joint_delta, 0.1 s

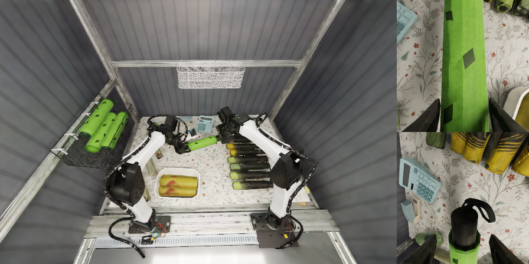R joints 29 114 107 -59 5 99, 422 -86 168, 40 14 -91, -86 -30 -42, 62. L joints -16 101 82 -50 28 48, 366 121 145, 18 -53 -83, -94 -34 1, 54. Camera -53 57 795, 63 -1 -77, -2 -100 -1

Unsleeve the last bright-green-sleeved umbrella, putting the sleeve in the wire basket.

R500524468558493503501 L500500500500500500460
